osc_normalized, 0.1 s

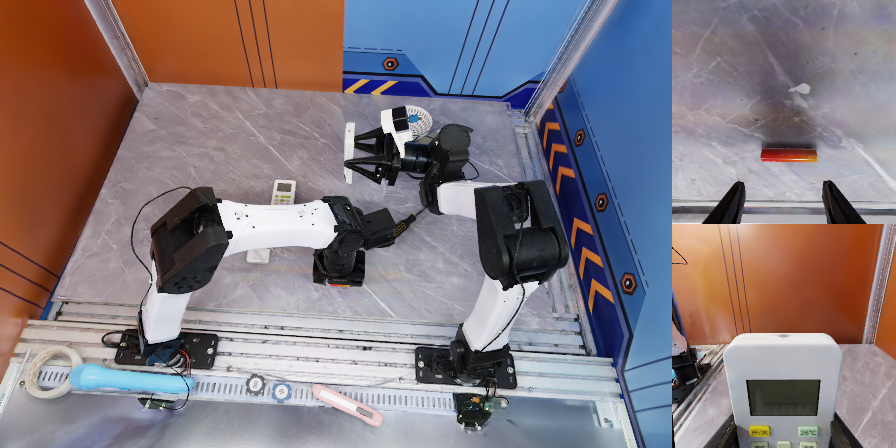R 346 -51 249, 0 100 6, 100 0 -2, 52. L 159 -38 43, -2 1 -100, 0 -100 -1, 52. Camera -162 -40 842, 50 2 -86, 6 -100 1

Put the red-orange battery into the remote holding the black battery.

[0.000, 0.000, 0.000, 0.000, 0.000, 0.000, 0.75, 0.002, -0.003, -0.018, 0.003, 0.002, -0.003, -0.14]
